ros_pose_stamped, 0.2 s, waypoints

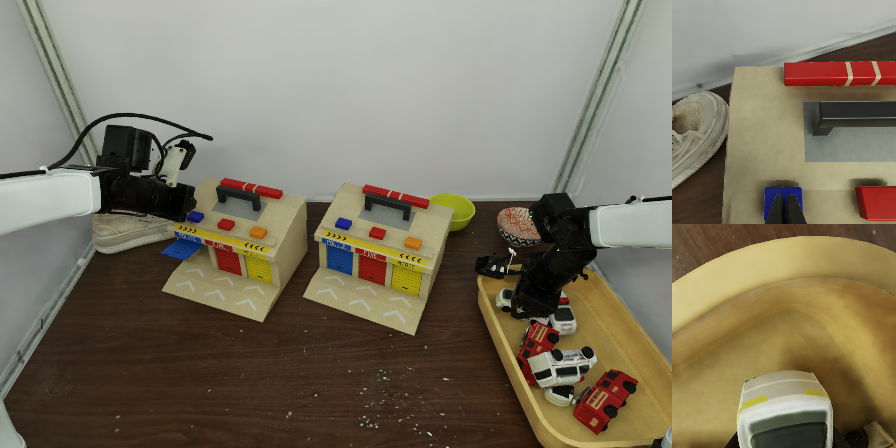R 360 -341 41, 22 14 -97, 87 -48 13, 38. L 507 288 173, 71 -28 -64, -37 -93 0, 0. Camera -177 16 669, 78 -1 -63, -1 -100 0
right_pose: {position: {x: 0.3597, y: -0.3407, z: 0.0406}, orientation: {x: -0.851, y: -0.509, z: -0.129, w: 0.002}}
right_gripper: {position: 0.0382}
left_pose: {position: {x: 0.5067, y: 0.2885, z: 0.1729}, orientation: {x: 0.890, y: -0.171, z: 0.414, w: 0.078}}
left_gripper: {position: 0.0000}

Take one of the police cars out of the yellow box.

right_pose: {position: {x: 0.3683, y: -0.3301, z: 0.0355}, orientation: {x: -0.842, y: -0.517, z: -0.156, w: 0.004}}
right_gripper: {position: 0.0000}
left_pose: {position: {x: 0.5074, y: 0.2884, z: 0.1736}, orientation: {x: 0.890, y: -0.171, z: 0.414, w: 0.081}}
